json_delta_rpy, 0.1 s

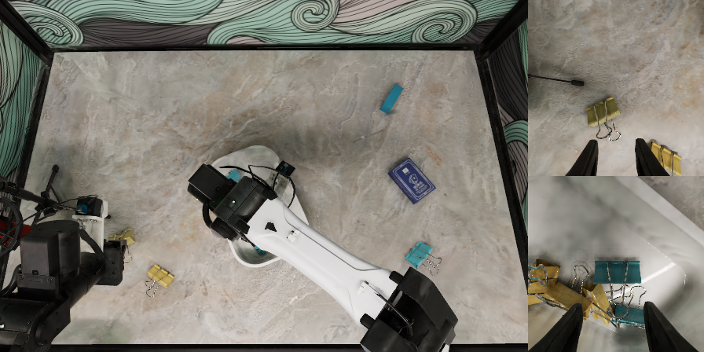R 303 5 59, 21 -14 -97, -56 -83 0, 52. L 236 288 100, 49 -1 -87, -5 -100 -2, 36. Camera 166 -4 753, 30 1 -95, 0 -100 -1

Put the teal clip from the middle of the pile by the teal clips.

{"right": {"position": {"x": 0.0, "y": -0.1, "z": -1.4}}, "left": {"position": {"x": 1.3, "y": -2.6, "z": 0.7}, "rotation": {"roll": 0.0, "pitch": -0.1, "yaw": -1.5}, "grip": 0.39}}
